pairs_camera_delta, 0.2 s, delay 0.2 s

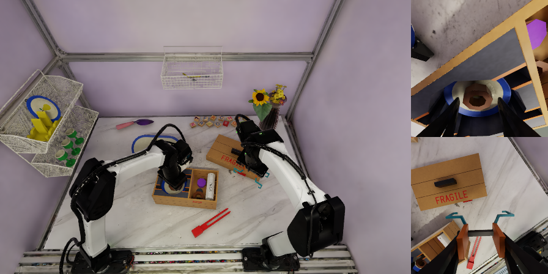R 184 117 793, 18 42 89, 80 47 -38, 62. L -134 199 880, 0 62 78, 77 49 -40, 60. Camera 881, 0 -63 -77

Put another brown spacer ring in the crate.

R: position x=+0 y=+0 z=+0 grip=-1 | L: position x=+1 y=+0 z=+4 rotation rx=+0.4 ry=-0.2 rz=+0.0 grip=+1
